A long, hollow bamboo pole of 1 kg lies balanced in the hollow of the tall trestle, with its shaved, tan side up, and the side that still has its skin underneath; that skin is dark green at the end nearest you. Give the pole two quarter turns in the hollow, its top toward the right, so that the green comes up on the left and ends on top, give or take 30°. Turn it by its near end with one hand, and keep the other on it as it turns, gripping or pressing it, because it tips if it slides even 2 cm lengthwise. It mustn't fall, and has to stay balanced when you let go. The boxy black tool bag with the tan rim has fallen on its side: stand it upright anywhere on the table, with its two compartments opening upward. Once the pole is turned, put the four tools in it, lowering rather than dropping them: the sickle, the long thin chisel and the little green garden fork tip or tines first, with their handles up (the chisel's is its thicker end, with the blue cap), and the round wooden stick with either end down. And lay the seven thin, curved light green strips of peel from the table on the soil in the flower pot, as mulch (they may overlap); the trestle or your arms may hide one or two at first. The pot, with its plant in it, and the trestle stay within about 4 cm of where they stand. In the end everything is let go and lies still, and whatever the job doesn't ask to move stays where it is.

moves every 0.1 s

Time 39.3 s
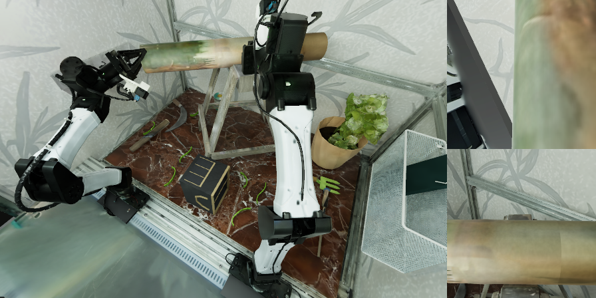C551 R519557387481513597598500519020 L439570405580468551488574566012

R500498498
R500498498
R504509491496503502500 L499500500500499500529
R507520483490506505500 L499500500500499500529
R510532471485509508500 L501501499499501500522
R513537461483512509500 L505508496497505502500
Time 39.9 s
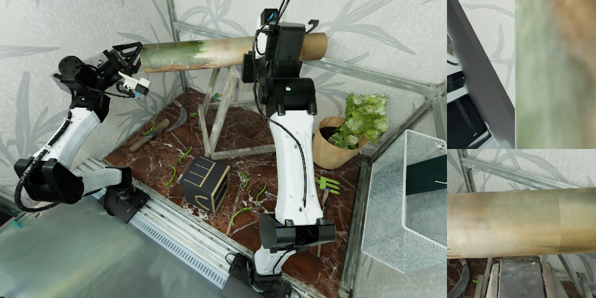C551 R520565382484524596599506515020 L437567407576464555485572568040

R515548455481514509500 L507510495496506503500
R517555454480515508500 L507510495497506503500
R516565459480514507500 L506509496497506503500
R515570466480513506500 L504508497497505502500
